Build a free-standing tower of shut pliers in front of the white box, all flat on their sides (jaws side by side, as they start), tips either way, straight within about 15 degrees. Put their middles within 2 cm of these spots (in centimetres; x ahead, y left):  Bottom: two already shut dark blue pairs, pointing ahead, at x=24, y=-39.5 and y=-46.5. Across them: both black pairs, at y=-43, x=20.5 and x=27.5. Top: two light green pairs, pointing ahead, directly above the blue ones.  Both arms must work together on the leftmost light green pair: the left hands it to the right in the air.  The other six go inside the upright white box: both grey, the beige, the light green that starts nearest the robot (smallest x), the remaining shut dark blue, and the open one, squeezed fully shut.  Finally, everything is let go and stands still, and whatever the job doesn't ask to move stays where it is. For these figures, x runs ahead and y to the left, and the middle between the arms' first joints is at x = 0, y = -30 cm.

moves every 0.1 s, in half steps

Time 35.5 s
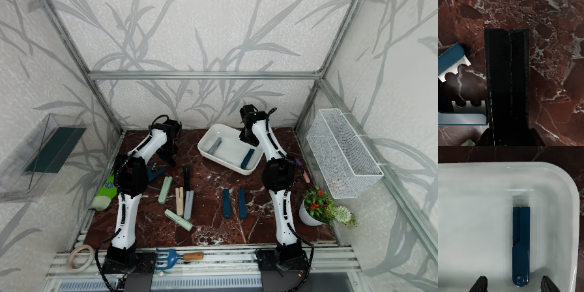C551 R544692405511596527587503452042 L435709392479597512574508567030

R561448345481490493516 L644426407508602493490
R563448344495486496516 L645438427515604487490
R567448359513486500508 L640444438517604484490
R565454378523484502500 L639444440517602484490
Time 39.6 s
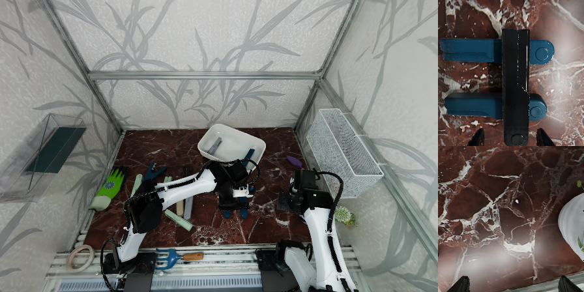C551 R572691325506594532598500480070 L512702334522597503509501400042

R376522541505498498500 L343448536498458486500
R367528547507504499500 L353462548503454479540
R368530554508512497500 L372462554508454473540
R369520562513514500500 L384460558515456469530
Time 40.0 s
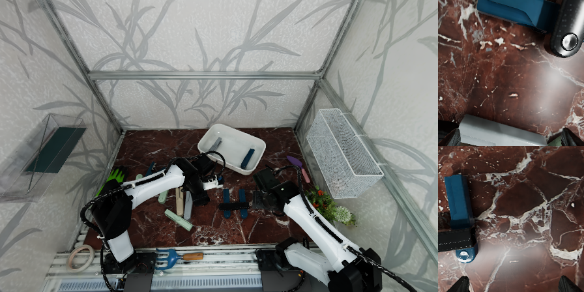C551 R552695328505595530600498491071 L485704339519598505531499405081

R363510570520512501500 L386462559516456470510
R360506571521510503500 L384462562518458471505
R356510569519506502500 L384464562520460472500
R358514565517502501500 L381466563521462475500
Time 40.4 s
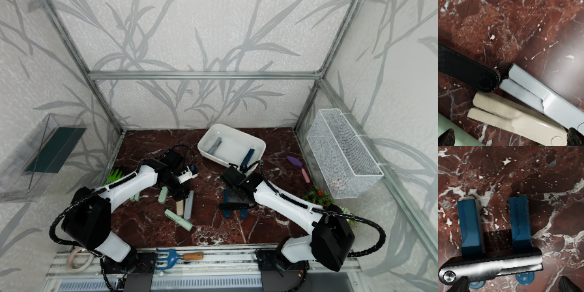C551 R525698338505594535600498493071 L457706348523596515559499419091

R357514563517500501500 L382466561522464477500
R359516559515498501500 L381466563524466478500
R360518557513496500500 L381466563525468481500
R361520554512494499500 L379468564526468482500
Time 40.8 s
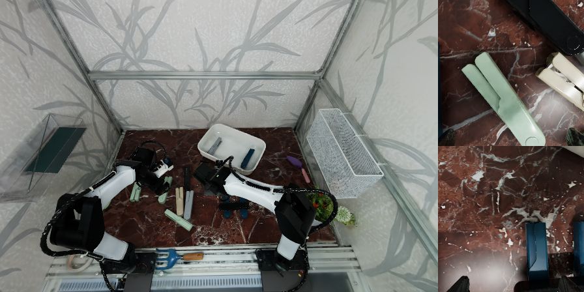C551 R500700347501592540600500497071 L432707356522594525578498437091

R362522552512492497500 L380470567527470484500
R364526548512490494500 L395470563527474486500
R368528545510490494500 L408472558523478489500
R389530538507492490500 L440474551520486490500
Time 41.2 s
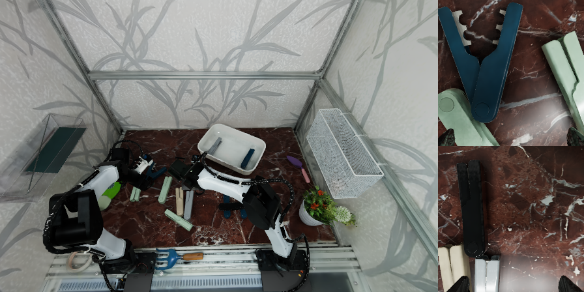C551 R474702356495589545600504503071 L411709361520592533589498454091

R412530531505492489500 L459470549521492492500
R444530520504494487500 L485460546522500495500
R465528512502496486500 L498454541522502495500
R489528504501496485500 L506452538522504495500
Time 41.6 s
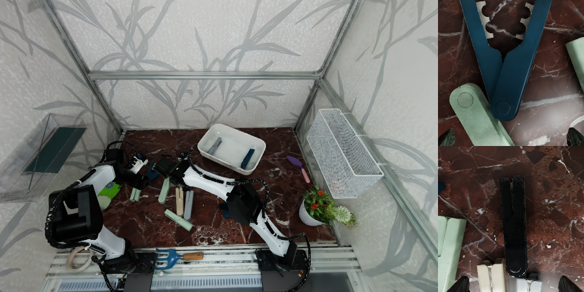C551 R461703360493588547600505505071 L407711363519592534590497457091

R504528500501498485500 L508452535520504496500
R513528495499498484500 L507452532520504496500
R512528497501498485500 L505454531518502495500
R509526500502498487500 L505458527517502497500
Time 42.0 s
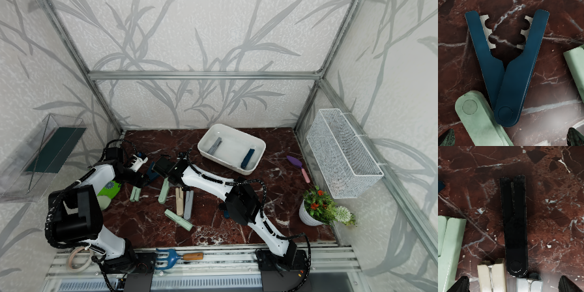C551 R461703360495588546600503505071 L407709366521590538590498456091

R507528499502498487500 L504466520512502499500
R505524498501498489500 L502478510509500500500
R505518498500498491500 L501486503
R503506499 L501496498
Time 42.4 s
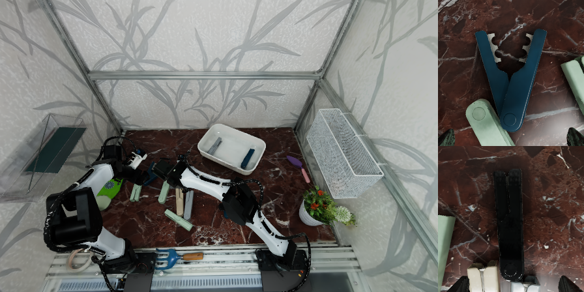C551 R462707360499589546600498506071 L408705368522588543589500455091

R501496503 L502502496
R499494502 L500506496
R497494501 L500508496
R498496499 L500508496
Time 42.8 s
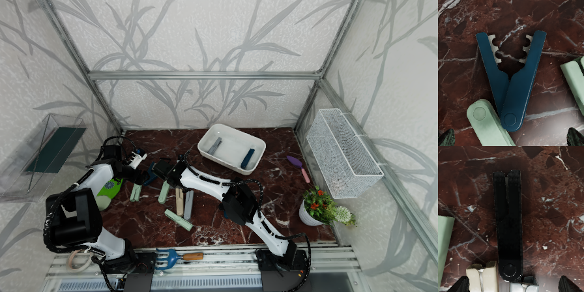C551 R462707360499588547600497506071 L408704368521588543589500455091

L500506496
L500508496
L500508496
L500506496
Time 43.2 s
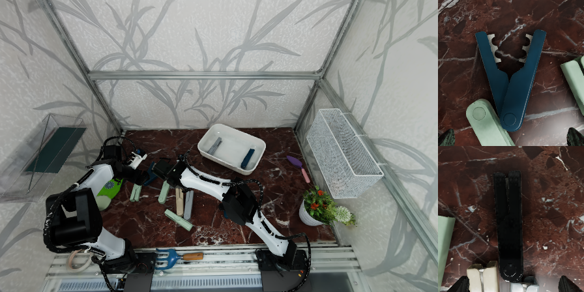C551 R462706360499588547600497506071 L408705368522588543589500455091

L501504498
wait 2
R497520521499496502500 L508518515
R493542539499494502500 L516532532
R489560555499492502500 L521546548
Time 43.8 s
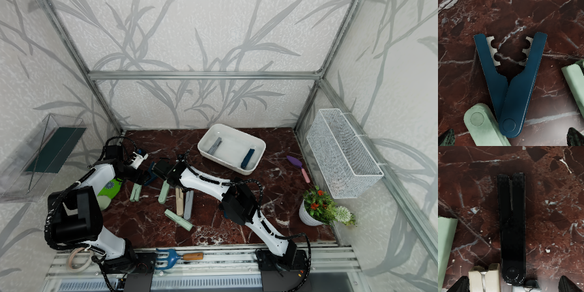C551 R461708362498588547600497508071 L409707369522588542589499455091

R489576561497490501500 L523552558
R491556547499492502500 L519542562
R487526527500494504500 L514528569505498503500
R485502513501496507500 L505508555507498503500
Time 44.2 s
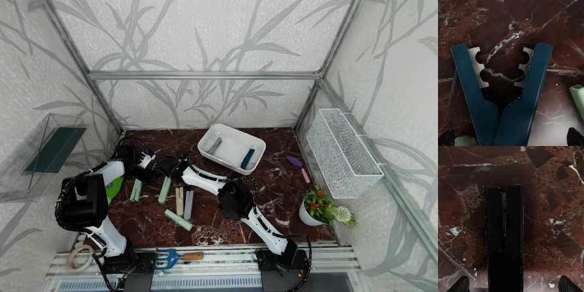C551 R462717368500589547599495509071 L413716375523589539589497454091

R484496506501496507500 L499498539507498503500
R487518514499496506500 L495494524505498503500
R487538523499496506500 L496494518
R489550528 L501512525
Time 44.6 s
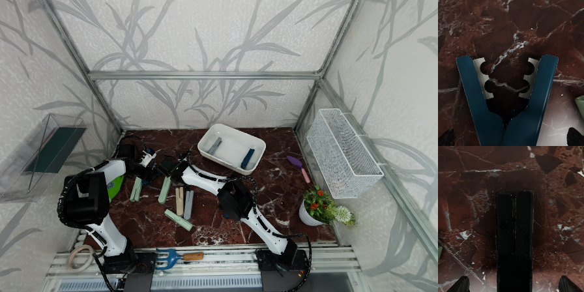C551 R460718370497588548599497511071 L413716378522589541589498455091

R492558525 L506530534
R497542521 L510542536
R497520516 L510544531
R495504511 L503524526
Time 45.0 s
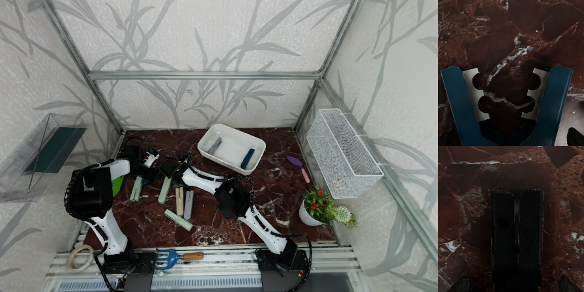C551 R460724371497588547599496512071 L415723380522589540589498455091

R494500508 L499506521505498503500
R497504507 L498496519505498503500
R497504507 L498496514
R499504506499500502460 L499498511
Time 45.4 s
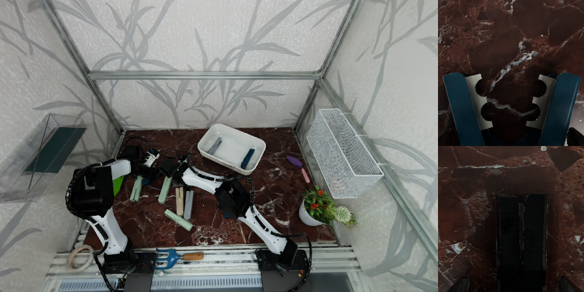C551 R459724372496588547599498512061 L415723382522588541589499455091

R502504505497502501460 L499498511
R501504503498502499460 L500498509
R502506501498500499469 L499500506
R504506495499500497471 L500504500
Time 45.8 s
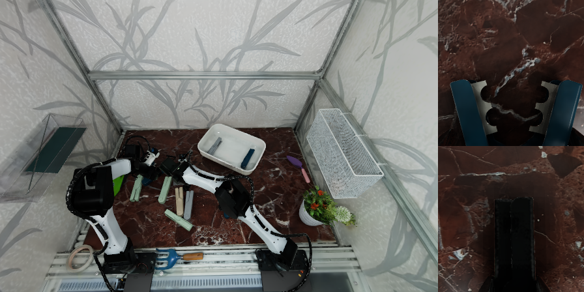C551 R459723373495588547599499512030 L415723383521588543590500455091

R504506495499500497471 L501506498
R504506495499500497471 L501504498
R504506495 L501502498500500500460
R504506495 L501500498500500500460
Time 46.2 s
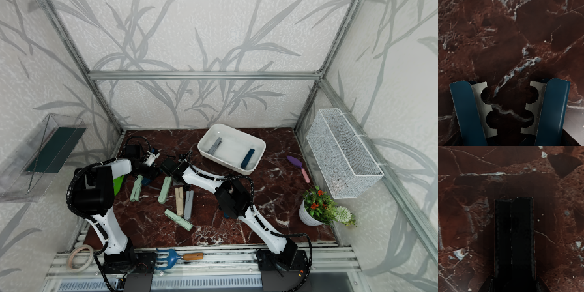C551 R459723373495588547599499512030 L415723383521588542590500456062

R504506495 L501500498500500500460
R506506496 L499500497500500500460
R506506496 L499500497500500500460
R506506496 L499500497500500500472
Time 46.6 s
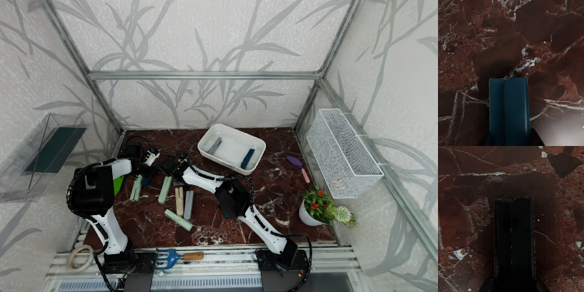C551 R459723373495588547599499512030 L415723383521588542590500455029

R506506496 L499500497498500499472
R506506496 L499500497498500499472
R506506496
R507506499
R508432497 L501438498
R507356494 L502376496
R535334483498478499490 L531342510503502495490
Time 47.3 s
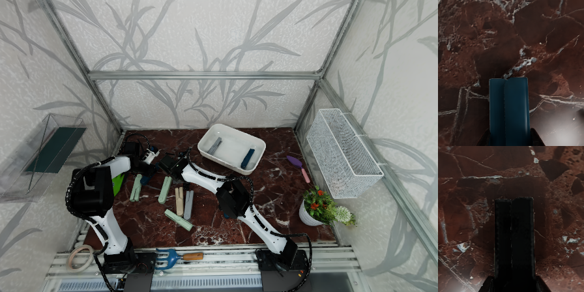C551 R459715373496588546599498513030 L415716384521589541590499456029

R565342476501456503490 L559328521508502493490
R611406449497428496490 L604388528505502485490
R610420464505412509490 L636454525497502479490
R590430474510402520490 L648484528494498475490
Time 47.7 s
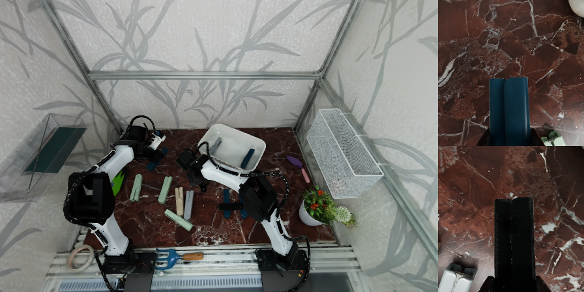C551 R479708363494593536593492536030 L428697390526584547588500453029

R570438478514394527490 L647482541495496473490
R558444477515390529490 L641464554501492474490
R558450470516388527490 L637448561506492474490
R560450467514390527490 L635446560506492474490
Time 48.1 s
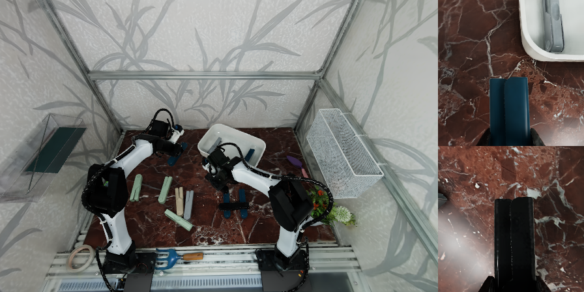C551 R501707357472594522564501577030 L455693398537581546587488452029

R563450461515390525490 L633452561505492476490
R565456456514392522490 L630458557502490477490
R572466446511394519490 L627462554501490479490
R555504449509410518490 L624462552501490479490
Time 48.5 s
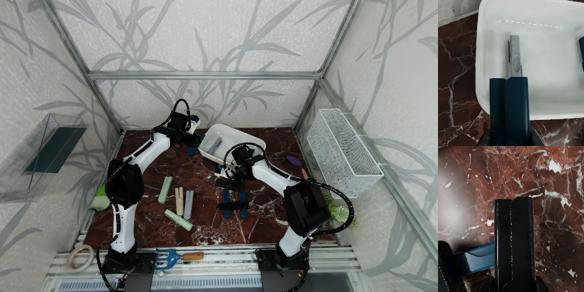C551 R517707353460591507525504597030 L479686408546574550585480452029

R538540454507426517490 L620464550501490480490
R510546465506448516490 L651498565509490471490
R488536483508466515490 L683534576518490462490
R477510502510480516490 L648604562506490474490
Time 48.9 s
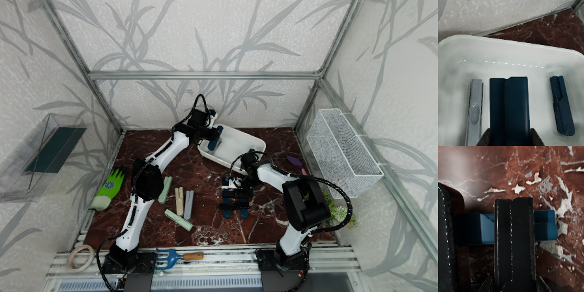C551 R522716347457590496503506600030 L504687417555564554582470452029

R477490511510488516490 L602648546495492487490
R483486507506492512490 L540638532494490495490
R485486504504494511490 L502602534503490495490
R486486502502496510490 L490534535512490493490
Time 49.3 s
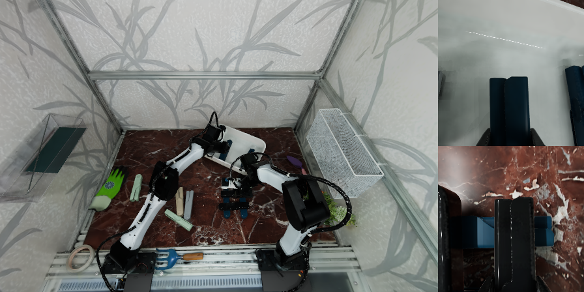C551 R521716348455590497499503600030 L514714418554569548583466455029

R486486502502496510490 L495494533517494493490
R488486501501498507490 L497476530514496493490
R490488502502498505490 L498476523512496494490
R494490504 L497478521511496496490
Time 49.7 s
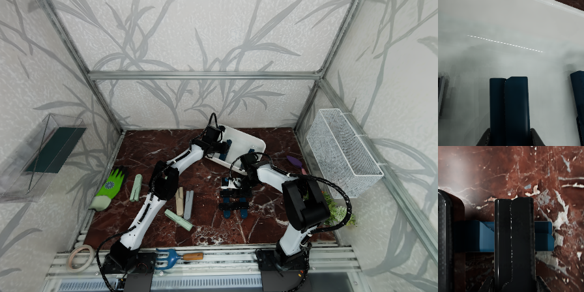C551 R520716347453588497498503600030 L514714419555566551583466455029

R496490505 L497480521511496496490
R496492505 L496484518508498497490
R497492505 L495488511
R497492505 L497492507
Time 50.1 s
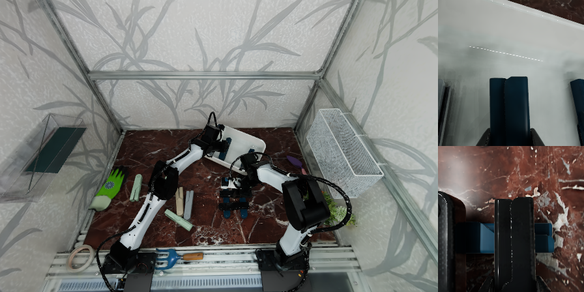C551 R520716347453588497498503600030 L514713422555564554583466455029

R498494504 L499494502
R499494502 L503496499
R500496500 L504496497
L504496497
L504496497
L504496497
L504496497
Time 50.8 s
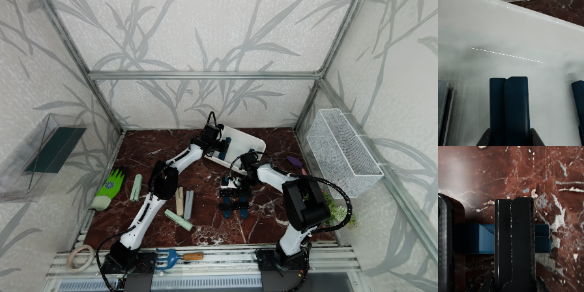C551 R520715348452588497498502600030 L513713422555564554583466456029

L504496497
L503496499
L503496499
L503496499
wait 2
R500508500 L500506500
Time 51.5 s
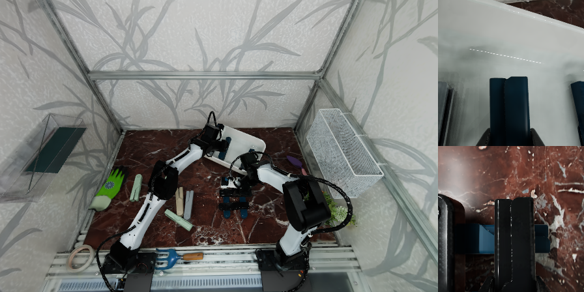C551 R520715348452588498498502600030 L513712422555563554583466455029

R500514500 L498516499
R500512500498500499514 L498516499500500500514
R503510499498500499513 L499514497500500500514
R504452497498500499512 L499472497499500502512
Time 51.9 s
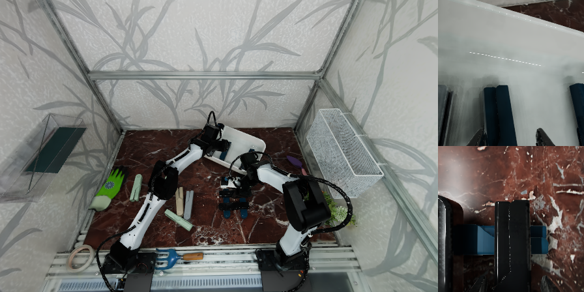C551 R519714348452588498498501600042 L514712422556563555583466455042

R504392497 L498432495
R528372498499524497500 L479380483498498504500
R554386488495548496500 L461354470497494505500
R588454469485574490500 L414396435492488512500
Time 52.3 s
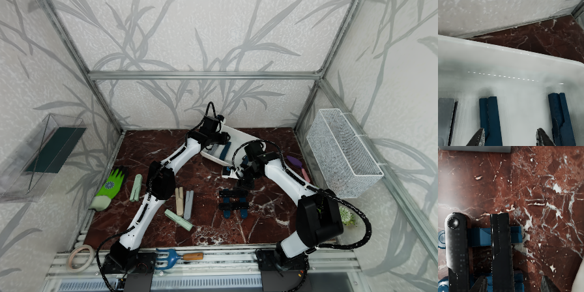C551 R521693350450586510508494599042 L512694421556561557583466455042

R607504471477590487500 L380418412493484514500
R613528476476598486516 L353466403497480516531
R611522486479602488516 L351486422506478512531
R609508494485604489508 L354518430510476511517
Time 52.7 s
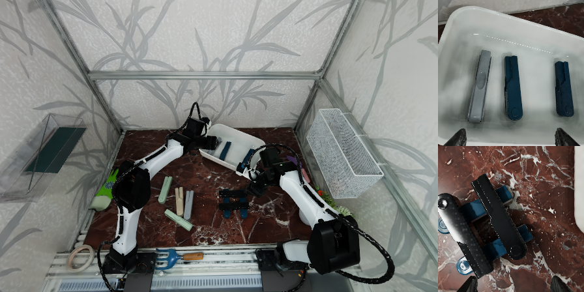C551 R537692346461589523551500586058 L490686403545568558589472464072

R609504494487604490500 L358538430507476512500
R610502493485604490500 L362538427507478512500
R612504489482604491500 L364526427510478511500
R611498486481604493500 L363516426510478511500
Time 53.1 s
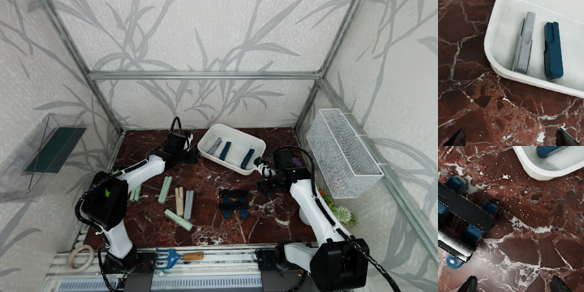C551 R550689346476591534582500557058 L471694390535571561594477473073

R611490486483602494500 L361516425509478513500
R599494487487592496500 L362520423507478514500
R588496493491582496500 L362530419504478515500
R568512492491564496500 L362536412501480516500
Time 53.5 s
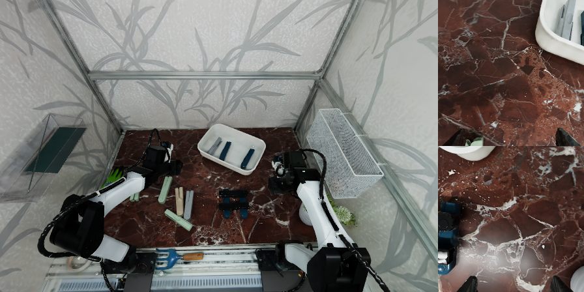C551 R566688343494594534599502511058 L446695375522571567598485485073

R555520497494550495500 L363538410499480515500
R538518500495534496500 L364540409498480514500
R526518501495522496500 L367540408497482516500
R520518501495514496500 L371546403492484516500
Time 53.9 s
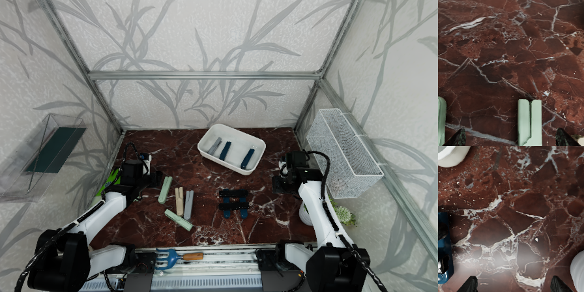C551 R569688343499594534600502497058 L423698362507569572600492498073

R517518501495510496500 L376552399489486515500
R515518501495508496500 L393564403486490511500
R515518501495508496500 L413572408482494509500
R513516502497506496500 L447572426482502505500
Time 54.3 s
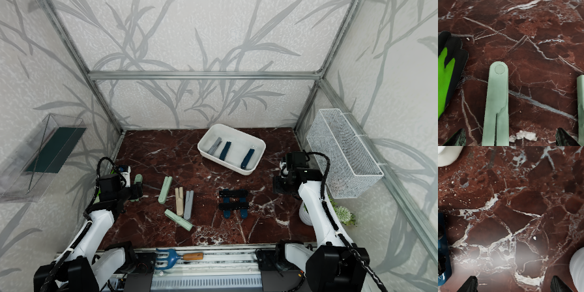C551 R570690342501595532600501494058 L402702350492570571599500511073

R509510504 L468564442484504501500
R505504504 L494548462487508498500
R501500503 L506536474491508496500
R499500502 L514528480493508497500
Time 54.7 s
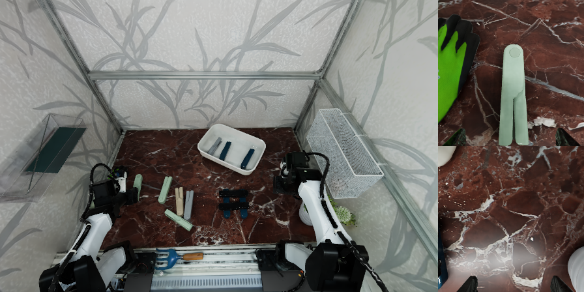C551 R571691343502595532600500493058 L398705346492572569600502510073

L511528481494504495500
L511528481492502494500
L509530480492502494500
L508524484494502495500
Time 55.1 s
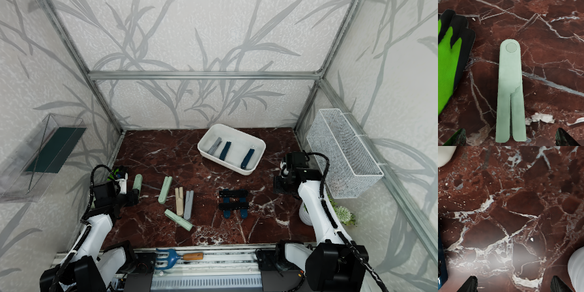C551 R571691343502595532600500493058 L399707345494573568600501508073

L505516489
L503508495
L502504496
hold
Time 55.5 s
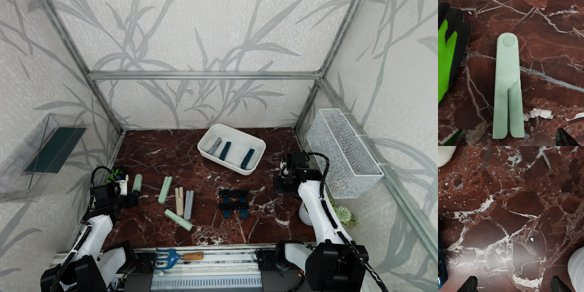C551 R571691343502595532600500493058 L400709344495574567600500508073

hold
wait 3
L496524503
L493546506
L491560518
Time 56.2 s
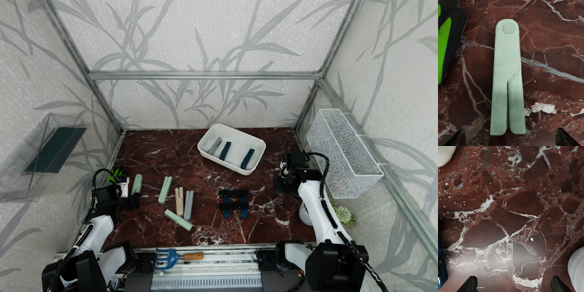C551 R571691343502595532600500493058 L400715342496577564600499508073

L489550537507500503500
L489528557513500506500
L486510566519500507500
L486492558521498508500
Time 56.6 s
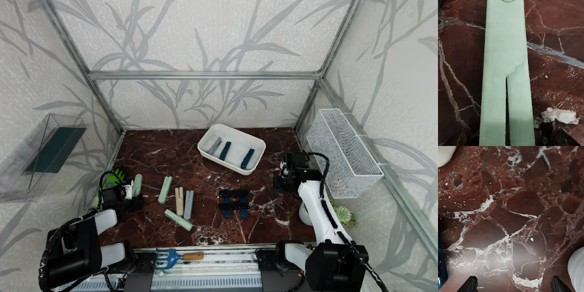C551 R571691343502595532600500493058 L399725345497578562600498507073

L487482545518498509500
L493482528513496506500
L494484522509496504500
L494488517507496503500
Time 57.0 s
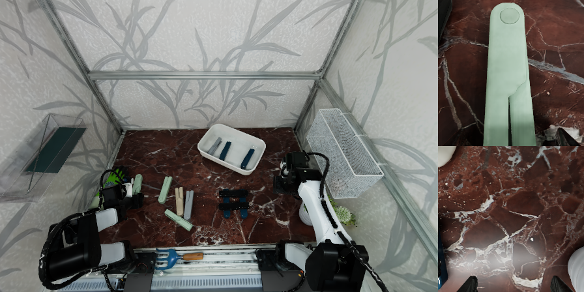C551 R571691343502595532600500493058 L399724348496576565600500507073

L493490514505496503500
L496490513504496502460
L496492509504498502460
L498492510502500501460
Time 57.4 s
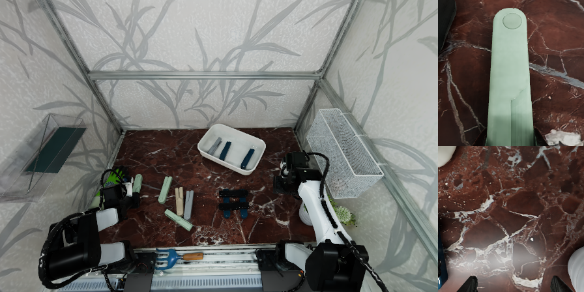C551 R571691343502595532600500493058 L398723349494575566600500509031

L497494507503500499467
L497494507503500499472
L498496504502500501473
L500496504502500501473
L500496504
L498496504
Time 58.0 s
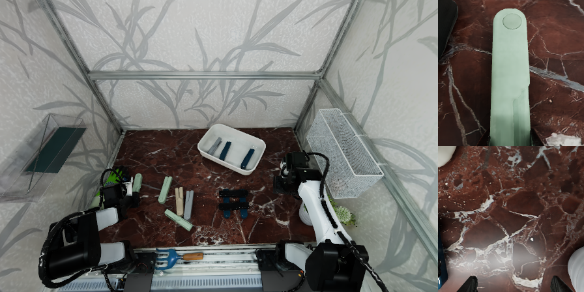C551 R571691343502595532600500493058 L398723349494574566600500509028

L499496502
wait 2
L500430500
L501362498
L540342486506500501490
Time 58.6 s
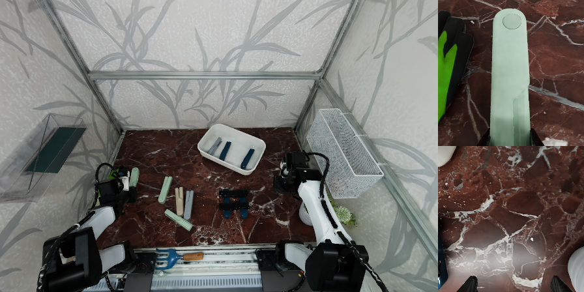C551 R571691343502595532600500493058 L397706353491568573600503509028

L582380459502500496490
R470496499498498499516 L633506421486500491490
R438494499498496499516 L643586409482492491490
R390488499496494500509 L637600412488484497490
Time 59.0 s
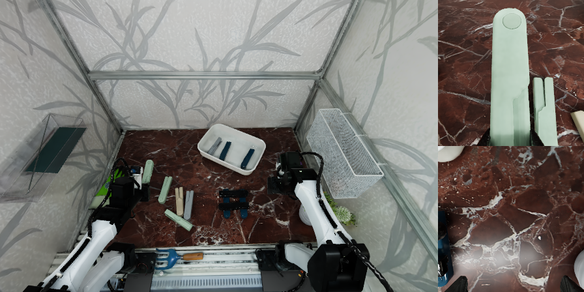C551 R564691342501595531600500498074 L424697347503563578600500496028

R367482501496498500500 L618576423502474501490
R354474504496502500500 L604516445517464501490
R356472505497508501500 L598484458526460501490
R359472504497510501500 L597468469533458500490
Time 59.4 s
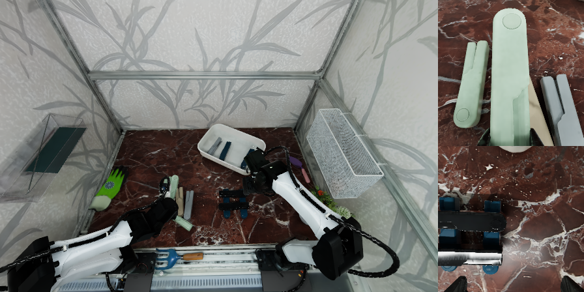C551 R538689341498597526600500508074 L452704335504563577600502493028

R361474504498510499500 L601460475538460498490
R361474504498510499500 L599468474540462499490
R359476504498508499500 L597476469539468503490
R360476502496508498500 L583484471535474506490
